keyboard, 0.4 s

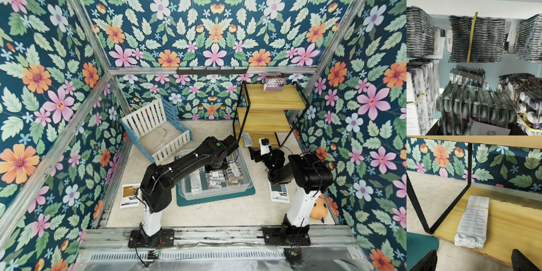R 312 810 576, -30 24 92, 95 -2 32, 76. L 54 731 395, 0 97 24, 98 -5 18, 56. Camera 885, 0 77 63, 100 0 0

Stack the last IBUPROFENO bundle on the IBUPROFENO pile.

R> a7 f13 w4 x1 L> f13 x11
